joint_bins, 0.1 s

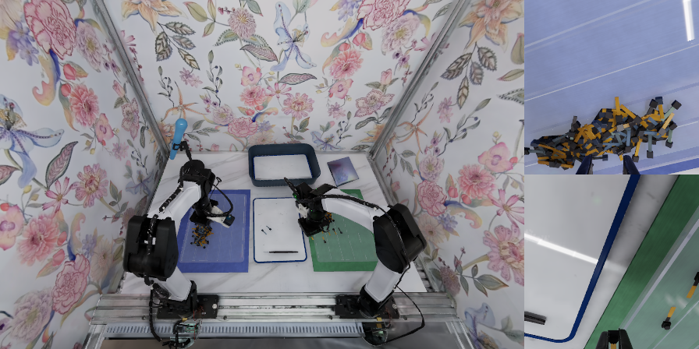R joints 34 101 70 -62 0 11, 247 -138 58, -5 -4 -100, 39 -92 2, 6. L joints -9 94 68 -65 0 101, 278 266 91, 0 0 -100, -94 33 0, 21. Camera -138 65 873, 64 -1 -76, 0 -100 1

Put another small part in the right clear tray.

119 123 122 128 129 123 5 128 128 128 128 128 128 57
